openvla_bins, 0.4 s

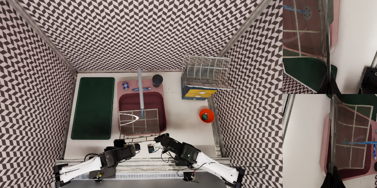R 92 280 906, -54 -2 84, -16 -98 -13, 1. L -112 306 918, 10 -9 99, 10 99 8, 0. Camera 1150, 0 -35 -94

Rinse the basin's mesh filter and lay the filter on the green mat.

92 132 128 128 126 126 0 92 134 126 129 127 124 0
